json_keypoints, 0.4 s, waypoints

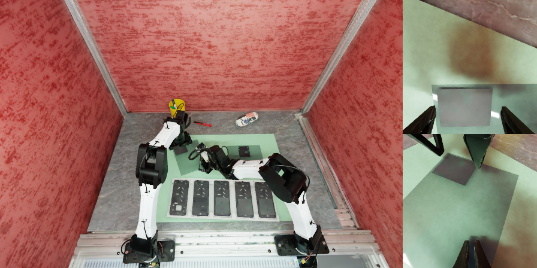R 404 78 19, 57 54 -62, 69 -72 0, 4. L 492 195 32, 19 4 -98, 31 -95 2, 77. Camera -86 87 883, 61 -1 -79, -4 -100 -2
{"right": {"points": [335.7, 13.5, 93.9, 395.2, 86.9, 19.0, 412.0, 69.3, 19.0]}, "left": {"points": [468.5, 190.1, 149.9, 506.6, 148.9, 33.4, 476.5, 241.0, 31.2]}}

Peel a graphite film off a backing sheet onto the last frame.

{"right": {"points": [335.2, 13.2, 88.6, 394.5, 84.9, 11.8, 410.9, 67.4, 11.9]}, "left": {"points": [468.1, 189.6, 142.2, 504.5, 149.7, 24.6, 474.1, 241.9, 24.0]}}
